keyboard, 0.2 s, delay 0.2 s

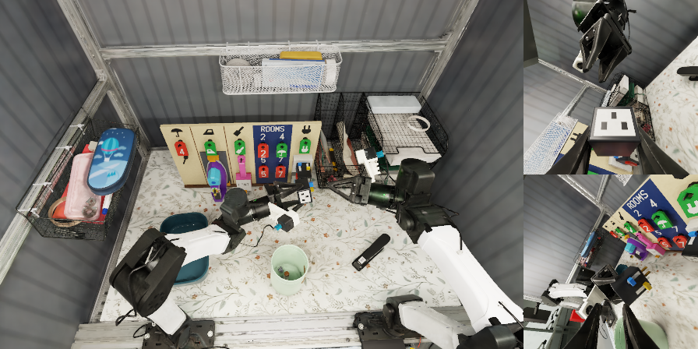R 177 573 402, -92 16 37, 33 83 45, 27. L 95 628 412, 95 -11 30, 22 89 -39, 48. Camera 900, -1 79 61, 100 2 0

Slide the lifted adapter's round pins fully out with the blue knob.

R> a4 f1 s13 i2 q3 l1 x27 L> a1 f9 s11 k4 e3 x45
